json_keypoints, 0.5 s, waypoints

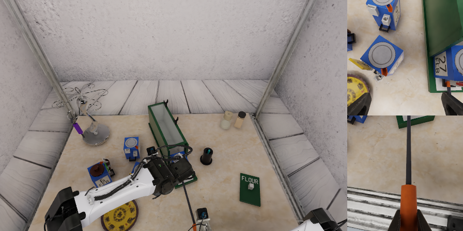R 57 -98 129, 55 13 -83, 12 -99 -7, 20. L 273 48 162, 58 20 -79, 34 -94 1, 94. Camera -75 5 863, 69 -4 -72, -4 -100 2
{"right": {"points": [-8.3, -113.5, 227.8, 54.9, -78.4, 130.0, 59.7, -117.8, 127.1]}, "left": {"points": [203.6, 23.8, 256.9, 291.9, -5.8, 162.3, 253.4, 101.2, 161.2]}}

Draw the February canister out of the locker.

{"right": {"points": [-7.8, -122.1, 262.0, 57.5, -101.5, 163.0, 60.0, -121.4, 162.5]}, "left": {"points": [203.6, 23.8, 257.0, 292.1, -5.6, 162.5, 253.6, 101.3, 161.4]}}
